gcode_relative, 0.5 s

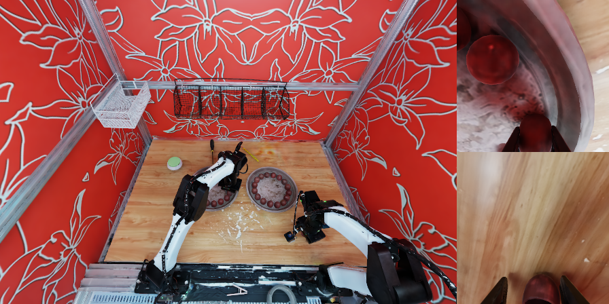R 175 -276 21, -3 -2 -100, 94 35 -4, 47. L 379 53 25, -3 2 -100, -28 -96 -1, 29. Camera -92 60 861, 66 0 -75, 1 -100 1

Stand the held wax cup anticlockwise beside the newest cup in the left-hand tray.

T1 G91 G1 X0.3 Y1.0 Z0.3 A0.1 B-0.1 C0.0 S46.7
T2 G91 G1 X0.2 Y-0.6 Z0.5 A0.0 B0.0 C0.0 S23.6
